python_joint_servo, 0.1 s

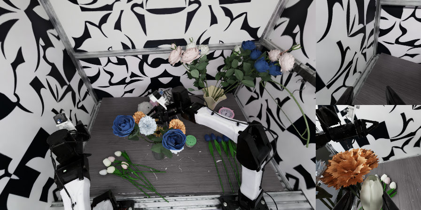R joints 37 112 94 -2 -69 5, 306 118 306, -28 95 -14, 88 20 -42, 36. L joints 27 43 45 -13 0 0, 278 437 326, 88 41 -23, 43 -90 0, 41. Camera -75 68 824, 67 0 -74, -4 -100 -3
right.servo_j([0.646, 1.962, 1.635, -0.042, -1.206, 0.088])
right.gripper.move(0.036)
left.servo_j([0.463, 0.747, 0.781, -0.225, 0.000, 0.003])
left.gripper.move(0.041)

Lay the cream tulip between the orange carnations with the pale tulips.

right.servo_j([0.654, 1.985, 1.660, -0.019, -1.169, 0.109])
right.gripper.move(0.031)
left.gripper.move(0.040)
